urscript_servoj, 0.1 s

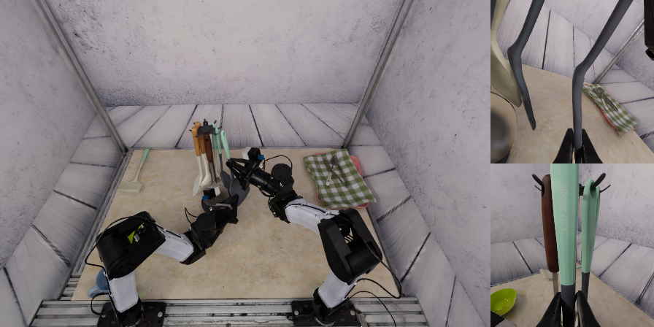R joints 26 95 52 51 -34 6, 386 -11 298, 51 85 14, 86 -51 0, 11. L joints -51 107 36 69 -22 -34, 343 -18 153, 87 -49 -1, -41 -74 53, 4. Camera -148 -54 891, 67 0 -74, -1 -100 0
servoj([0.4611, 1.6590, 0.9129, 0.8937, -0.5849, 0.0996]) # right
rq_move(224) # right
servoj([-0.8874, 1.8734, 0.6311, 1.1977, -0.3793, -0.5912]) # left
rq_move(243) # left

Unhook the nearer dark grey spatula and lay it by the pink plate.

servoj([0.4389, 1.6162, 0.9004, 0.8486, -0.6069, 0.1115]) # right
rq_move(255) # right
servoj([-0.9078, 1.8442, 0.6506, 1.1333, -0.3724, -0.6056]) # left
rq_move(255) # left
